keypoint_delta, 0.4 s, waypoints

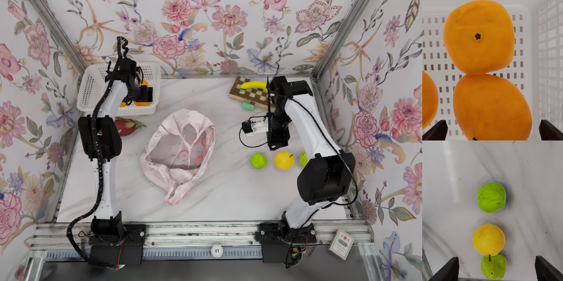R 210 751 390, -3 100 -7, 0 7 100, 73. L -326 867 662, -1 92 39, 100 0 2, 91. Camera 931, -1 89 46, 100 1 0

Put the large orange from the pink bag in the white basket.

R500500500500500495500500504 L500405468505497506496497506
